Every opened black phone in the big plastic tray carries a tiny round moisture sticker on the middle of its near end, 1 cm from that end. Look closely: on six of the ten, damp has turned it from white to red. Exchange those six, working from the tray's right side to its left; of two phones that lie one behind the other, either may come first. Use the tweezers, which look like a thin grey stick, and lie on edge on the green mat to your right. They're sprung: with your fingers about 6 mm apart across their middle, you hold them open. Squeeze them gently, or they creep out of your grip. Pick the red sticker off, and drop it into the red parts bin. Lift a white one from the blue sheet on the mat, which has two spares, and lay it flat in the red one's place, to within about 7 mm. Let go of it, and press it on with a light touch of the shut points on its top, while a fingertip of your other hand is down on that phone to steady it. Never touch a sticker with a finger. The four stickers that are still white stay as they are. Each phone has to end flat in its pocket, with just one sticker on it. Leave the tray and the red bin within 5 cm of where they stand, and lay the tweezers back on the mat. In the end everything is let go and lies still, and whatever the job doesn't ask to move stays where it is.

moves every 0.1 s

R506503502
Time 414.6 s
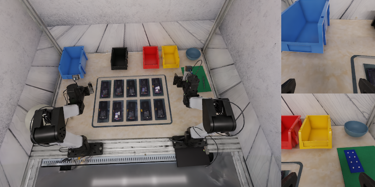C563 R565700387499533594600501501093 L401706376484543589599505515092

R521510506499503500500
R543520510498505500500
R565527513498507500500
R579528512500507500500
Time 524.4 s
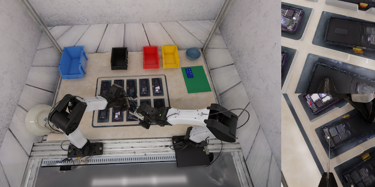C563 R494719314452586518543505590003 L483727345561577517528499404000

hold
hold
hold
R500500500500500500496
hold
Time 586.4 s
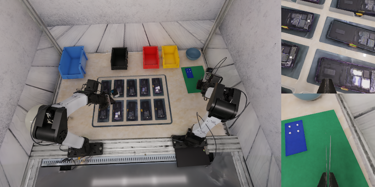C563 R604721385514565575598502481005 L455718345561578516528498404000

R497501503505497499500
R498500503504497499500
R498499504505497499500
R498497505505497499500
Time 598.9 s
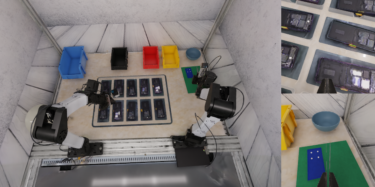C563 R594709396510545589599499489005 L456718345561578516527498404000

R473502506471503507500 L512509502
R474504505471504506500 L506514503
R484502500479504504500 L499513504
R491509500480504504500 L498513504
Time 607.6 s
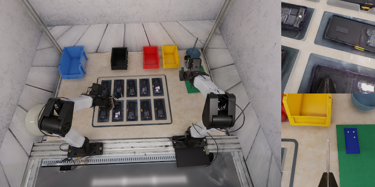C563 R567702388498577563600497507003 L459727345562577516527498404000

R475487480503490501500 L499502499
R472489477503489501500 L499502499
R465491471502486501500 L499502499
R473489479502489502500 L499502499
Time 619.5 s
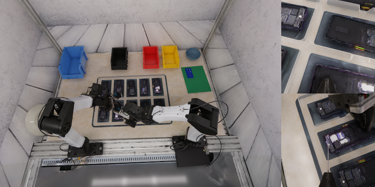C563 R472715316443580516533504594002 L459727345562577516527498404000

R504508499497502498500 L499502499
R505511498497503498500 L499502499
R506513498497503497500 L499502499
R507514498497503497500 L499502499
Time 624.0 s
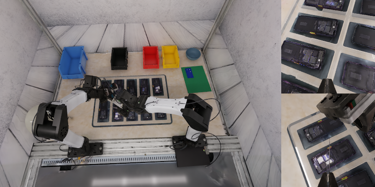C563 R462705330442579522542505591004 L452714359558576530533511406000

R480493532500502498500 L485476529497507495500
R477491534500502499500 L484476529498507495500
R477492534501502499500 L485475529498508494500
R477493534500502499500 L485476528498508494500
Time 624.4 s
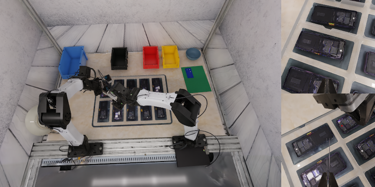C563 R455704341445580524545504589004 L442713370556579525533506406000

R479499533500502498500 L485479528498508494500
R480503533500502498500 L485481527498507494500
R482505530500502498500 L487482525498507493500
R486510523 L491486520498506493500
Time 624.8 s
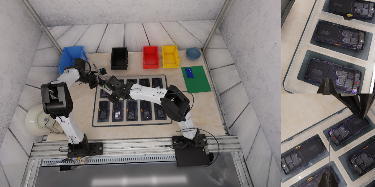C563 R448707351447581526548503588004 L433714381555581520532502405000

R490511516501501498500 L496490514499506493500
R492511511 L500491510500506493500
R492508510502501500500 L502490509501505492500
R492502510 L504485509502504492500
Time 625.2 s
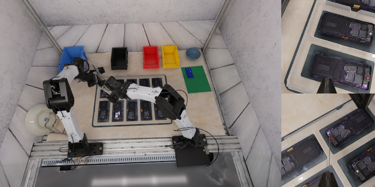C563 R447713352450583525548503587004 L430718384555582515530497405000

R492499509502501502500 L506485507503504492500
R492497509503501503500 L509485505504504492500
R492497509503501503500 L510487505505503492500
R492499509503501503500 L510488505505503492500
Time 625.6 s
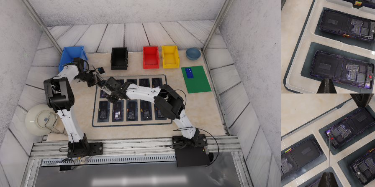C563 R447715353450583525548503587004 L429719385555582514530496405000

R493502508503501502500 L510490505505503492500
R494504508502501502500 L510493504504503492500
R495502507 L510491504504503492500
R496501506 L509488504505503492500
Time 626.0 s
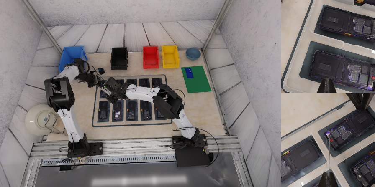C563 R446716353450583525549503587004 L429721385555582513530495405000

R497499506 L510485505505503492500
R497499505 L510484504505503492500
R498500505 L510483505505503492500
R498500505 L510483505505503492500
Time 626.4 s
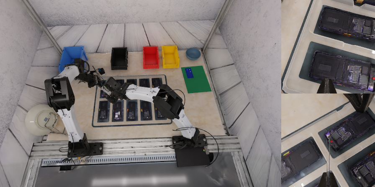C563 R446716354449582526549503587004 L429721385556582513529496405000

R498500505 L509484504505502493500
R499500504 L507486504504502494500
R499499503 L505487504504501496500
R498497502 L503489504503500498500
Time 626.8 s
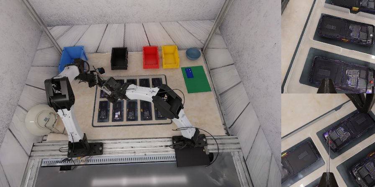C563 R446716355449582526549503587004 L431719385561578514527496404000

R498497501 L501491503
R498497501 L500492503
R498497501 L499493503
R498497500 L499494502
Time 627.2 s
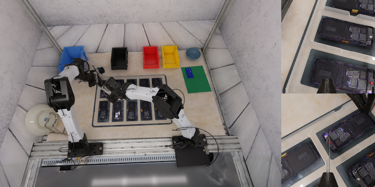C563 R445716355449582527549502587004 L432718385561578515527497404000

R498497500 L499495502
L499498501
hold
L499502499
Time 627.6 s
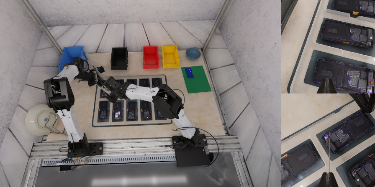C563 R445716355449581527549502587004 L432717386561578516527498404000

L499502499
L499502499
L499502499
L499502499
L499502499
L499502499
L499502499
R502503499497504501500 L499502499
R503506498494508501500 L499502499
R504509497494507501500
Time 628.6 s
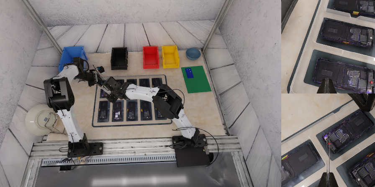C563 R445716355448581527551504586004 L432717386561578516528498404000

R505511497495505499500
R506513496496503498500
R507514495497502497500
R506512496497501497500
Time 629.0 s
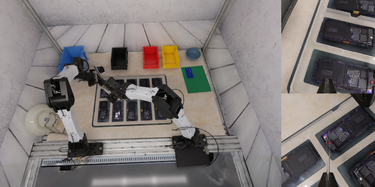C563 R445717355449582527554506584004 L431717386560578516528498404000

R507511496498501498500
R506511496498501498500
R506510496498501498500
R505509496
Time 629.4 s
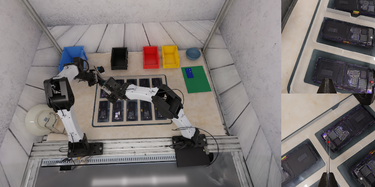C563 R445717355450582526554507584004 L431717386560578516528498404000

R505508497
R505507497
R503504499
R501502499
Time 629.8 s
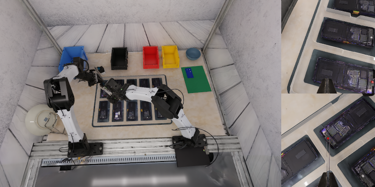C563 R447719354451583526555507583004 L431717386560578516528498404000

hold
hold
R500500501500500500496
hold
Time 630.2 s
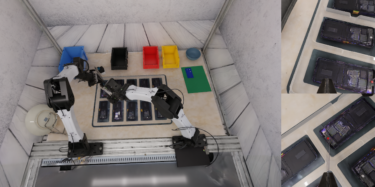C563 R447720354451583526555507583003 L431717386560578516528498404000

R500500500500500500504
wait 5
R498494502501500501500
R495489503502500503500
R493481505503500505500
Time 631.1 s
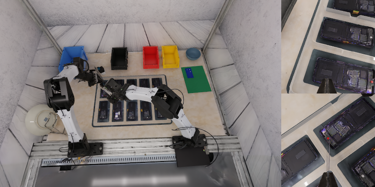C563 R447719354451583526555507583003 L431717386560578516528498404000

R490472506504500506500
R499459510503501506500
R508446513503501505500
R521445517503504505500
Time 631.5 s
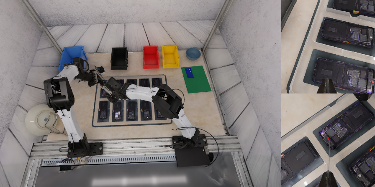C563 R447718355451583526556507583003 L431717386560578516528498404000

R533446521503506504500
R539454521503507504500
R544470518502508501500
R545482516500507500500
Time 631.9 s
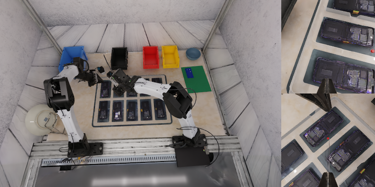C563 R459707364451581533564507577003 L431717386560578516528498404000

R544485516500507499500
R530483511501505500500
R530479511502505501500
R532478512503505501500
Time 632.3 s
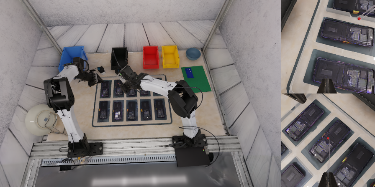C563 R470707368456583535570507571003 L431717386560578516528498404000

R540479515503506501500
R531479514503505501500
R531480515503505501500
R531481514503505501500
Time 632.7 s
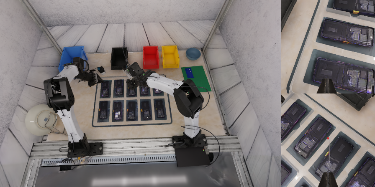C563 R480706374459583539575506566003 L431717386560578516528498404000

R538482514502506500500
R530481511503504501500
R531480513503504501500
R532481512502504501500
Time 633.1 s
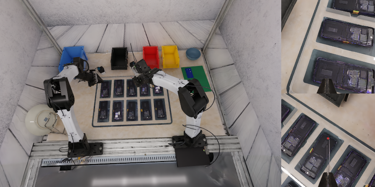C563 R489705379463583542580506560003 L431717386560578516528498404000

R538482515502506500500
R530482511502504500500
R531483510502504500500
R532483511502504500500
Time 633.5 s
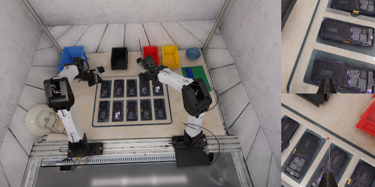C563 R500704385467583545584504553003 L431717386560578516528498404000

R538484513502505500500
R530484510502504500500
R529484511502504500500
R528484513501504500500
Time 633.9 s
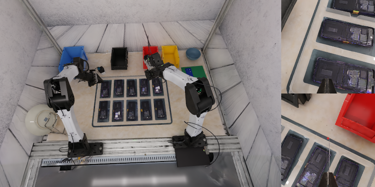C563 R511704390472584547588503547003 L431717386560578516528498404000

R533484518501505500500
R526483516502504501500
R520485523503504501500
R515491528502503500500
